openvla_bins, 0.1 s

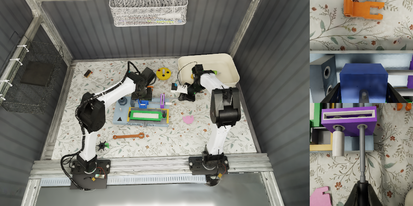R 152 -28 1035, -49 41 77, 8 -86 50, 16. L -66 -31 1026, 6 27 96, 100 4 -7, 60. Camera 959, -3 -50 -86

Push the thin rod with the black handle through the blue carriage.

125 128 128 128 128 128 33 128 128 128 128 128 128 160
